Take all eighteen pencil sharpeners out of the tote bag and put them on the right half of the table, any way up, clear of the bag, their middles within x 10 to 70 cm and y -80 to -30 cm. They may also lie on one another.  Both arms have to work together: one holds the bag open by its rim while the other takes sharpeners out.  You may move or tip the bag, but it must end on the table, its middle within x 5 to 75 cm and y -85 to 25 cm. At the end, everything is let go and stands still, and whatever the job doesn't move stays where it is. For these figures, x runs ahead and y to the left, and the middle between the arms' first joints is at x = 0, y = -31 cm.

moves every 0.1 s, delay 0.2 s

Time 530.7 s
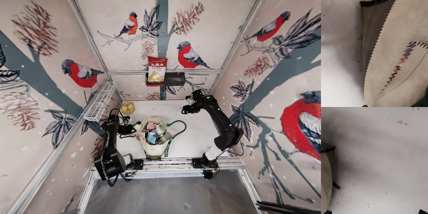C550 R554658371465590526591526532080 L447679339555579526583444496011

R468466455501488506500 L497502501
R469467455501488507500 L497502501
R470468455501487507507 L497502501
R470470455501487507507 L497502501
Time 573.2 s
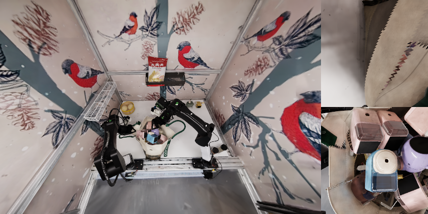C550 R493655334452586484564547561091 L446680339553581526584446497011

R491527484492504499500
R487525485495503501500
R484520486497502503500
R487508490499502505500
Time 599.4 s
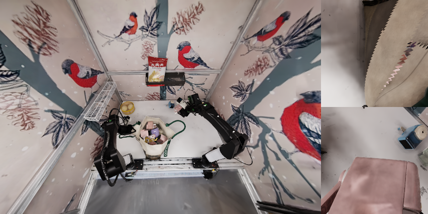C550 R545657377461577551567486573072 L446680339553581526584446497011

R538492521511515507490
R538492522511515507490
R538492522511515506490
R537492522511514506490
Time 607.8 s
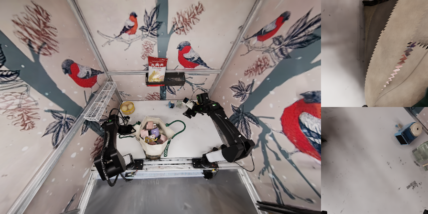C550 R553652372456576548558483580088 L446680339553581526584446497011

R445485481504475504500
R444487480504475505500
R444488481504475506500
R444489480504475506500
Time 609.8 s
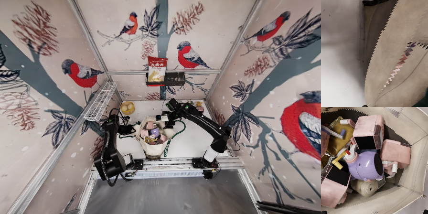C550 R503656344443582505480480596088 L446680339553581526584446497011

R472488489500490509500
R472487489500491509500
R475487491500492509500
R477487493499493509500
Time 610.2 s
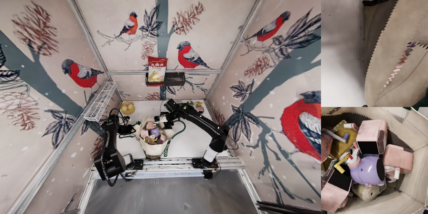C550 R501656342443582503476480595088 L446680339553581526584446497011

R479487494499493509500
R479486495499494509500
R480487495500494509500
R480487494500494509500
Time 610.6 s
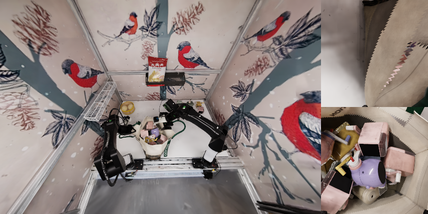C550 R500656342443582502475480595088 L446680339553581526584446497011

R482488495500494508500
R485490497500496507500
R491493499500498505500
R496497500
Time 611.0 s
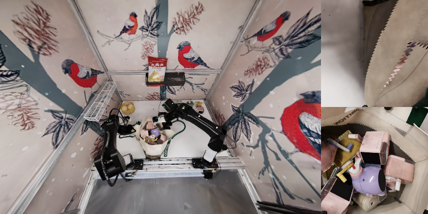C550 R496654340440580499472479594088 L446680339553581526584446497011

hold
hold
hold
R502501500
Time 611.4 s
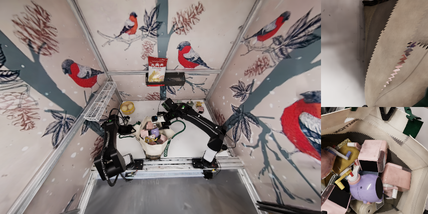C550 R494652340436577498471478593088 L446680339553581526584446497011

R502502500
R502502500
R502501500
R502501500
R502501500
R501501500
R501501500
R501502500
R501501500
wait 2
R493513499
R485526498
R478535498
R472535501
R469533506502502503500
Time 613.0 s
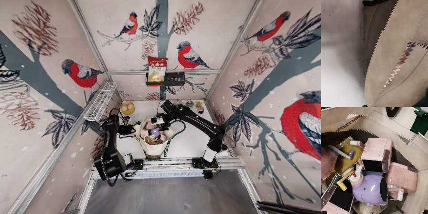C550 R493658339439579496470481593088 L446680339553581526584446496011

R466534508502502503500
R466535508502502503500
R466535506502502503500
R466533506502502503500
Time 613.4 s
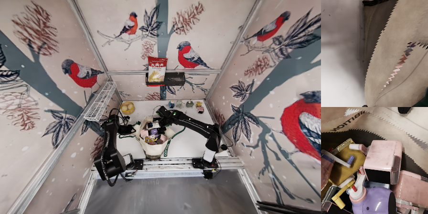C550 R486670337439579496469481593088 L446680339553581526584446496011

R467530507502502503500
R470525507502502503500
R475521507502502503500
R481514506502502503500
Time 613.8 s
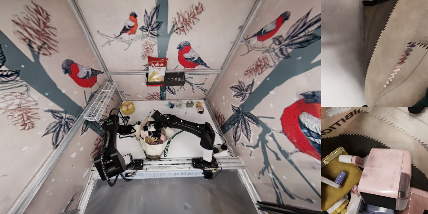C550 R477682337439579496469481593088 L446680339553581526584446496011

R484512505502502503500
R486511504501502502500
R486513504
R488513504
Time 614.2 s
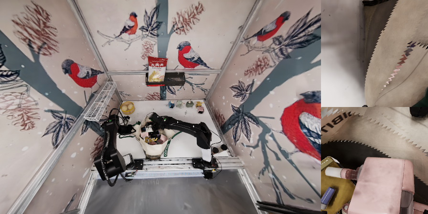C550 R472686338438578497470480593088 L446680339553581526584446496011

R488511504
R488508504
R487506504
R488505504
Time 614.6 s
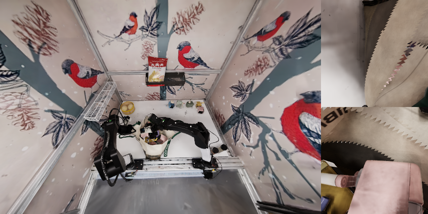C550 R470690338438579497470481594088 L446680339553581526584446496011

R490503504
R491502503
R492502503
R492502503
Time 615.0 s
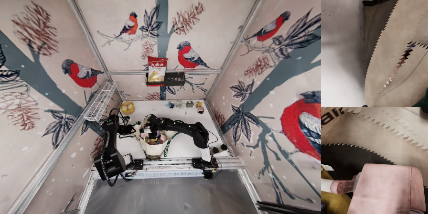C550 R469691338438578497471480594088 L446680339553581526584446496011

R493503503501500501460
R493503503501500501460
R496505498499499499460
R498505497499499499460
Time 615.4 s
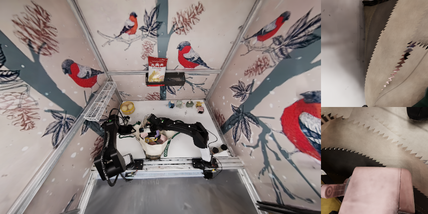C550 R468690339436577500473478594070 L446680339553581526584446496011

R499505497499499499460
R499505497499499499460
R499505497
R499505497
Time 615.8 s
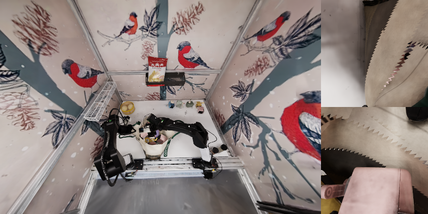C550 R467690339437577499473478594069 L445680339552581526584447497011

R499505497
R499505497
R499505497
R499505497
R499505497
R499505497
R504491497
R509477497
R512456497
R514436497
R516419499500500501490
R517410501501502503490
R516431501501502503490
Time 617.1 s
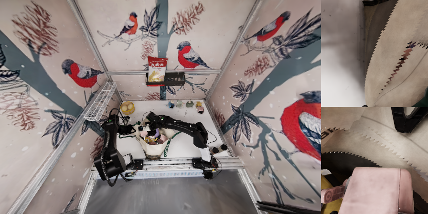C550 R468682339439579499472480594069 L445680339553581526584446496011

R522435505500506504490
R529438510499509504490
R539429520499515506490
R532439520501514507490
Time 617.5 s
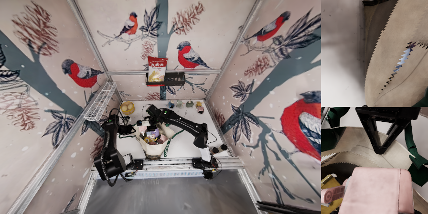C550 R470662339437577500473478594069 L446680339553581526584446496011

R541443524500517507490
R545453523500518505490
R549451525501519507490
R550450526503519508490
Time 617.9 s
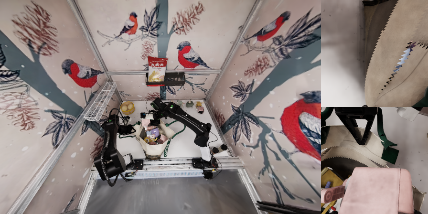C550 R477652346436577506486481597069 L446680339553581526584446496011

R551455527503520508490
R550465527503520506490
R548474526502519504490
R547479527502520504490
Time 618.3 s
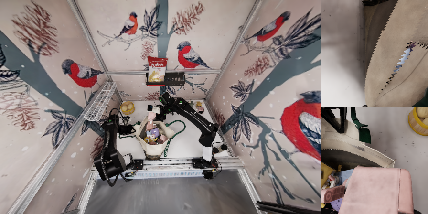C550 R490644354436575516504482598069 L446680339553581526584446496011

R548480527503520505490
R548480527503520506490
R546479528506520508490
R543480529508520509490
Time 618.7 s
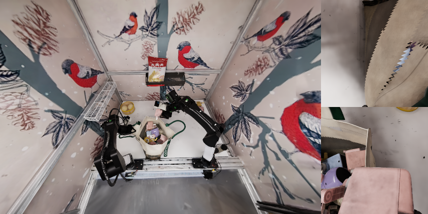C550 R503646362443579523521487597069 L446680339553581526584446496011

R541483528508520509490
R539485529509520509490
R537486531510520509490
R537488530510519509490
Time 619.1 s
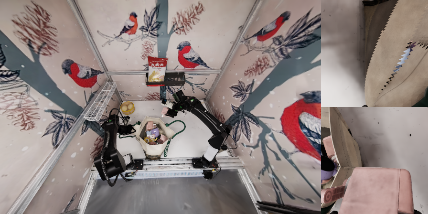C550 R516650369448579532539489591069 L446680339553581526584446496011

R536489530511519509490
R537489530512519509490
R537489530513519509490
R537488531513519509490
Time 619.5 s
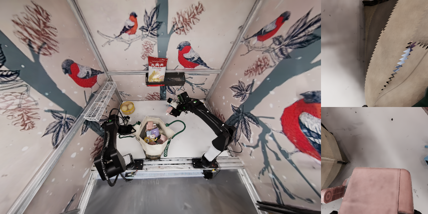C550 R526658376453579539555491583069 L446680339553581526584446496011

R536487532514519509490
R536487532514519508490
R537488532514518508490
R538487532514518507490
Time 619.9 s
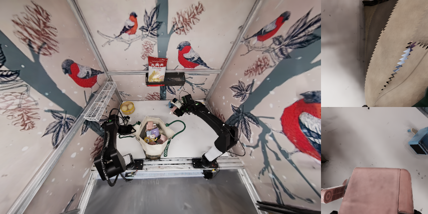C550 R537666383459578547568492573069 L446680339553581526584446496011

R538487532514518507490
R538487532515518507490
R537489532514518507490
R538491532514518506490
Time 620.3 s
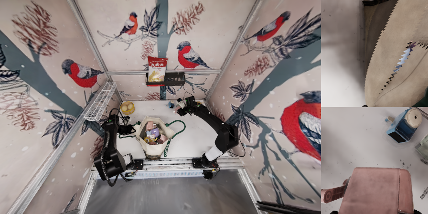C550 R547673390465576554579493560069 L446680339553581526584446496011

R538492534514518506490
R538496535513518505490
R539500535512518504490
R539502534512517504490
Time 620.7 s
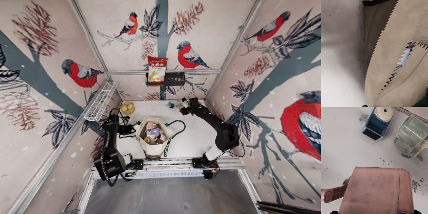C550 R558678397472573562588494547069 L446680339553581526584446496011

R540501533512517504490
R541499533512517504490
R541498534513517504490
R541498534513517504490
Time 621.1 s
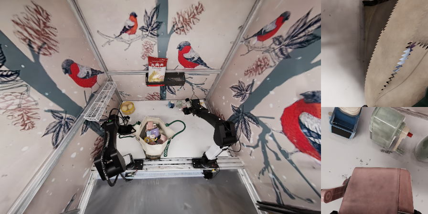C550 R568687404480572566594496533069 L446680339553581526584446496011

R541499533513516503490
R540501532513516503490
R540501531513515502490
R540502531513515502490
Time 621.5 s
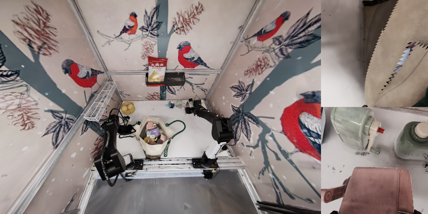C550 R578695411487571570598499520069 L446680339553581526584446496011

R533503526512512502490
R526502521512510501490
R519498518512507500490
R516494516512506500490
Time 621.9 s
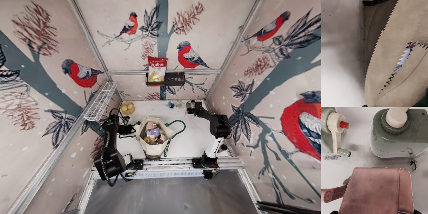C550 R586705417493570571600500509069 L446680339553581526584446496011

R516491515512506500490
R516494510510506500490
R516495507508505499490
R515497505506505499490
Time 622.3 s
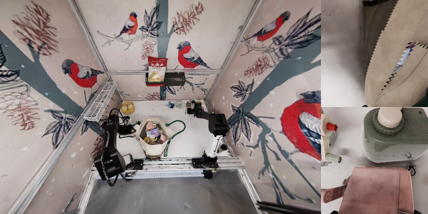C550 R587708420494566575600501507069 L446680339553581526584446496011

R515499503505505499490
R514502502504504499490
R514504500503504499490
R514505499502504499490
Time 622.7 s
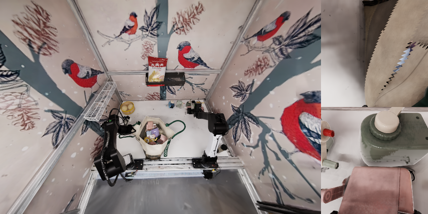C550 R588708422494563577600501506068 L446680339553581526584446496011

R514505497501504499490
R513504496500504499490
R513504495499504498490
R513504495499504498490
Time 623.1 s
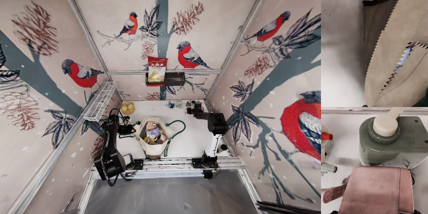C550 R588709423494561579600502506068 L446680339553581526584446496011

R513504495499504498490
R513504495499504499490
R513504495499504499490
R512504496499504499490
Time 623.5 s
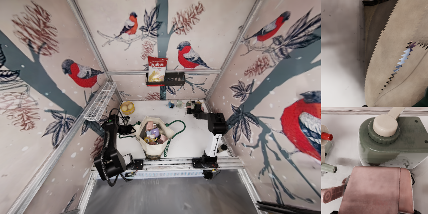C550 R588709423494561579600502506068 L446680339553581526584446496011

R509503496498503499490
R505501497
R503501498
R502501498
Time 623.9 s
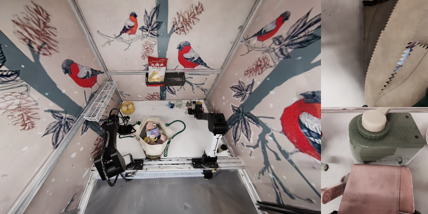C550 R590710422496561579600502504068 L446680339553581526584446496011

R502501498
R502500498
R501500498
R501500498
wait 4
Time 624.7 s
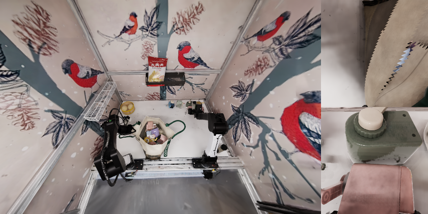C550 R591710422497561579600501503068 L446680339553581526584446496011

hold
R499499501
R499499501
R499499501
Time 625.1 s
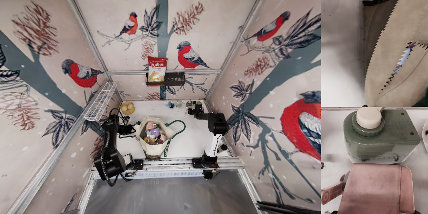C550 R591710421498562579600500502067 L446680339553581526584446496011

R498499501
R499495501500500500520
R499490500500500500520
R499489501500500500518
R496478509506499500500
R493459507509498501500
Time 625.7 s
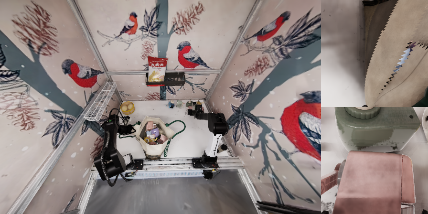C550 R593714418500567574600500500086 L446680339553581526584446496011

R492443503511498501500
R481425492511498503500
R472420482509499505500
R459429472505501508500
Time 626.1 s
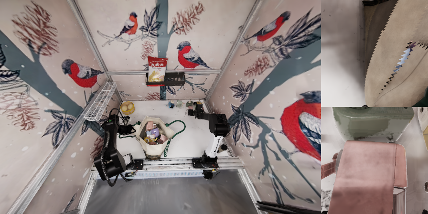C550 R593709415501570572600499499086 L446680339553581526584446496011

R446442468501501510500
R441453464497502511500
R443457463495503512500
R446452465496504511500
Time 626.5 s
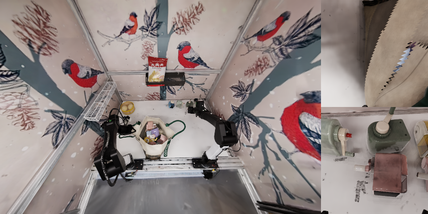C550 R583688405499568573600503499086 L446680339553581526584446496011

R447443468499505511500
R447440468500505511500
R447442466499504511500
R448445465498504510500
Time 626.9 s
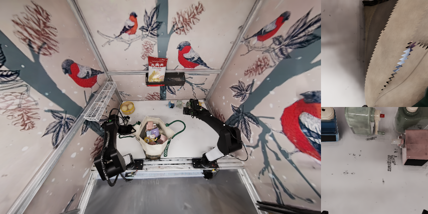C550 R566677392496575566600509497086 L446680339553581526584446496011

R448447464497503510500
R450450463497503509500
R452454464497503508500
R456466469497502507500
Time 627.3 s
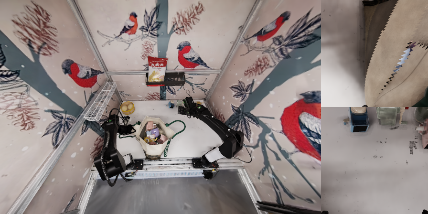C550 R550662379491578562599514496086 L446680339553581526584446496011

R460477473497502505500
R463484476497502505500
R461484477498501505500
R458484477499500506500
